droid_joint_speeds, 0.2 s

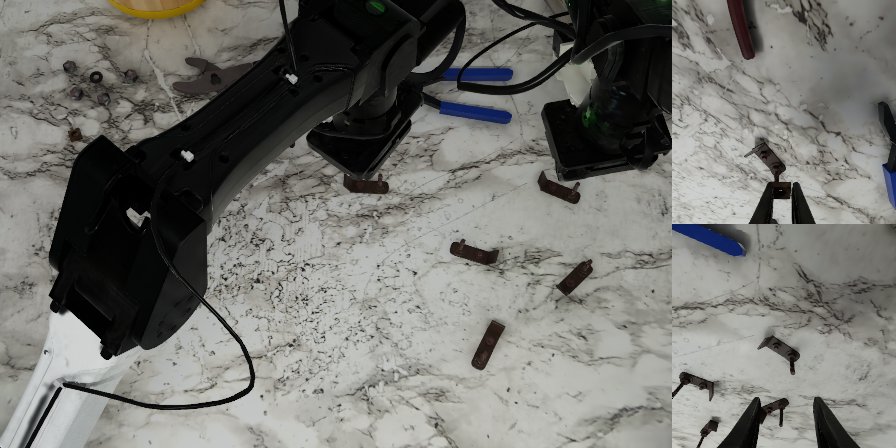R joints 13 110 86 -66 0 2, 349 -221 79, 0 0 -100, 19 -98 0, 37. L joints -40 141 128 -76 1 -93, 373 -7 53, 3 -3 -100, 80 -60 4, 12. Camera -1 9 858, 35 2 -94, 1 -100 -1

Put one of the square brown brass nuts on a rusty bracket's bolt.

[0.00, 0.00, 0.00, 0.00, 0.00, 0.00, 0.58, 0.01, -0.01, -0.02, 0.02, 0.00, 0.01, 1.00]
